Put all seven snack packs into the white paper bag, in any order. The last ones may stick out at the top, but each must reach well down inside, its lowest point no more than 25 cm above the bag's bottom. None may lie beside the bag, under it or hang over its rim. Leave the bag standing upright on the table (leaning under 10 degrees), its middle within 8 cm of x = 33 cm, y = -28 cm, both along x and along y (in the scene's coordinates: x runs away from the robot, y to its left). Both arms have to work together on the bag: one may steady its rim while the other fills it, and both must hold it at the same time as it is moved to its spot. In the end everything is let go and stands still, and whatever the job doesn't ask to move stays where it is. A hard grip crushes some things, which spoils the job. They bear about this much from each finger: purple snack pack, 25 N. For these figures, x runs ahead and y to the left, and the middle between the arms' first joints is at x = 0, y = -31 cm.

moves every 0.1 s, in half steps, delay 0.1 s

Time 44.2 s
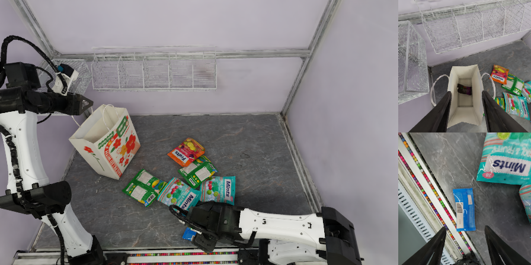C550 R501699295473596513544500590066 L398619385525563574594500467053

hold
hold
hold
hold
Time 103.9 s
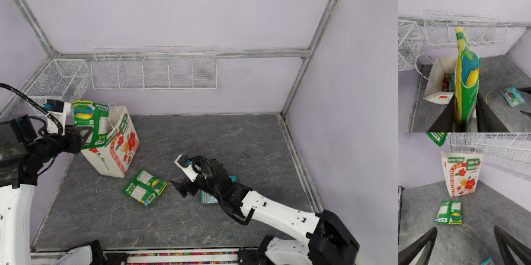C550 R481668342427540556559494581097 L407619355524542588597492478027

R606632509418586475500 L407476588484472525500
R615624499425588473500 L442502615472486525500
R627612487434592469500 L469516628465496525500
R637604480442594465500 L486528624460500524500
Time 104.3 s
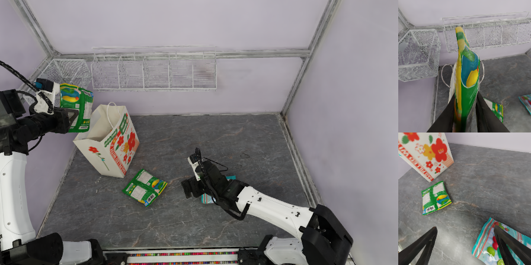C550 R494686343456569557586515549097 L397614370514549586598502482027

R636584474453588462500 L484524583468496520500
R634568470463582462500 L479520546475490517500
R610548474474564466500 L473518504481484511500
R588532478482548472500 L472506491488482507500
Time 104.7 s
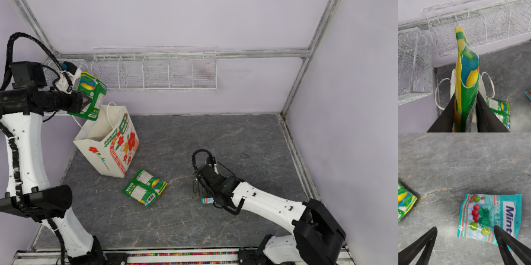C550 R509697340488586550599510508097 L400618387517562577596508472027

R562520485489528476500 L470508488491480506500
R543512492493516481500 L470504495495480504500
R532510495495508482500 L468498501498478506500
R527510496495504485500 L467496503499480504500
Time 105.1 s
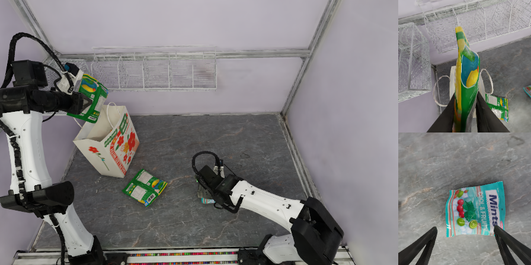C550 R515698338499588547600505492097 L400619385517565574596508472027

R527510496495502485500 L472494503499480504500
R525510497497500486500 L476496504501484503500
R521508497497500486500 L482504505499488502500
R514506497499498490500 L490510505497494501500
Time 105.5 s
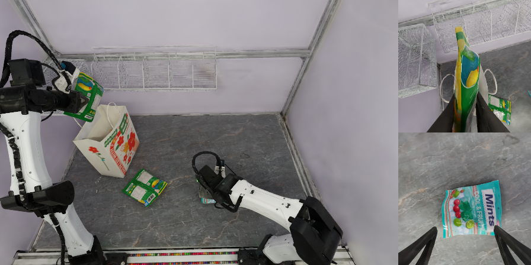C550 R517699338502589546599502490097 L397617385511564576597510477027

R507504497499498494500 L494508506
L497504505
L499504504
L499504504
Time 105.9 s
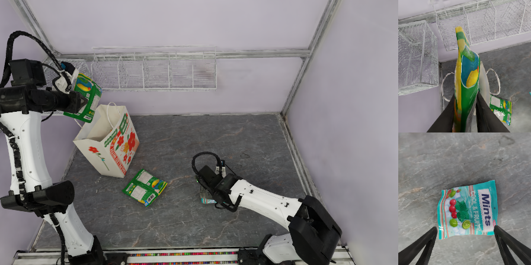C550 R519700338506589545599498490097 L396618385509565575597510480027

L501502503
L501496503
L503492502
L503492502
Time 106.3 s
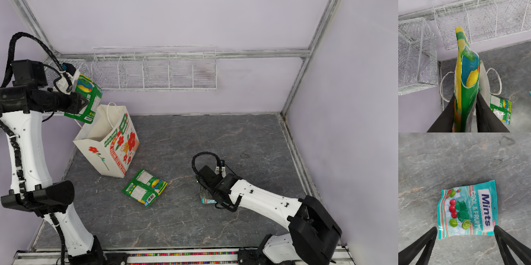C550 R519700338506589545600498491097 L396619386509567574597510480027

L502492501
L502492501
L503494499
L503494499
L501496498
R501508503500496500500 L502506501497500501500
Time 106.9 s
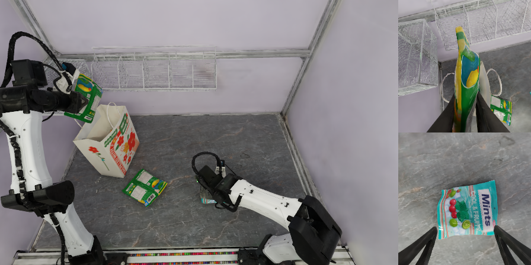C550 R519700338506589545600498491097 L396619386509566575597510480027

R504516505500492500500 L502518501493500503500
R506538513500486500500 L498546503483498508500
R510558518500484500500 L494572506475496512500
R503568525499484502500 L492604509462494518500
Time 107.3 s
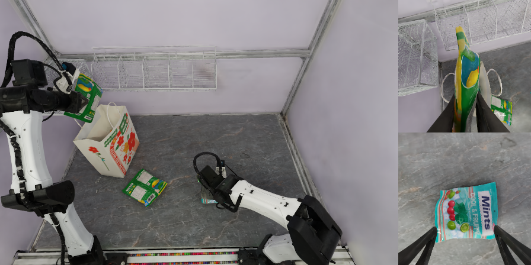C550 R520702339506589546600497494097 L396620386508567574597511480027

R491572532499484504500 L491624511454492520500
R484558532500488507500 L488626511453490522500
R486548525500490507500 L488630504448490521500
R485528516500494507500 L489630495449490519500
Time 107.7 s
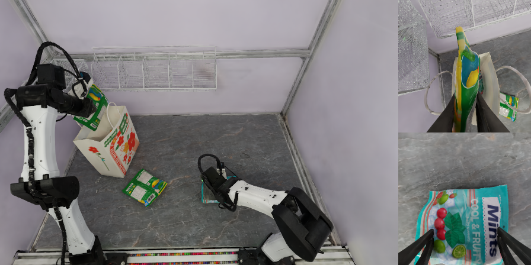C550 R522712343505589545600495498097 L396635391502578562597514479027

R486518510500494507500 L489628491450490518500
R490514505498496506500 L491618485459490516500
R493512500498498506500 L491616480464492512500
R495512497 L491612480470492509500
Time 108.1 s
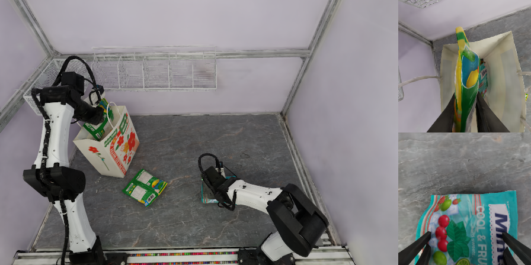C550 R521714345503588547600496500097 L396654392496589545596516478027

R496512495 L490590482482492510500
R496514495495498504494 L492556487495494508500
R496512495495498504494 L494528487500494507500
R498508496498498503488 L492500483502494508500
